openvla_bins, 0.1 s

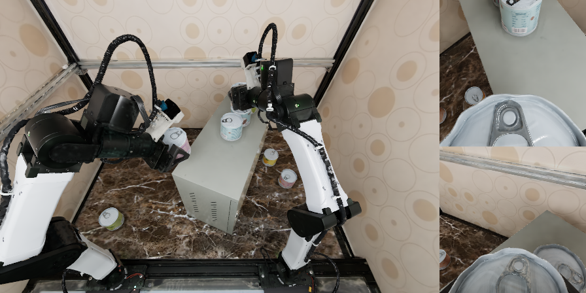R 70 -181 585, -38 -41 83, 92 -30 27, 74. L -119 2 474, 53 6 85, 69 55 -47, 74. Camera 799, 0 -64 -77

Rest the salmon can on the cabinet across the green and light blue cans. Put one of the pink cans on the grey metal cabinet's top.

130 127 131 127 129 129 152 132 130 128 128 128 130 152
